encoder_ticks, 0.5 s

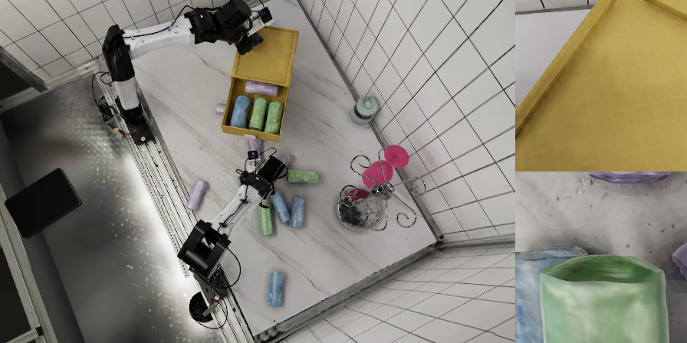R joints 26 97 64 -48 -11 -43, 277 -127 67, 5 23 -97, 95 -31 -3, 30. L joints -5 101 93 -39 0 0, 486 264 236, 69 -6 -73, -8 -100 0, 0. Camera 163 -364 1391, 10 20 -97, 89 -45 0
2346,3151,2775,1499,1926,1553,30,1988,3192,3103,1608,2043,2047,0

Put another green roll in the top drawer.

2350,3143,2784,1495,1935,1556,14,1987,3198,3102,1591,2040,2050,0
